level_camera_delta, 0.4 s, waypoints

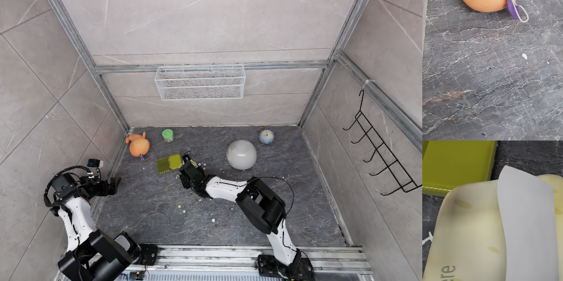R -134 800 462, -34 66 67, 89 1 45, 66. L -475 700 384, 6 63 78, 100 0 -7, 94. Camera 876, -3 76 65, 100 4 0

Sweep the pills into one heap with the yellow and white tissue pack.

R498503501500500501460 L500500500500500500500
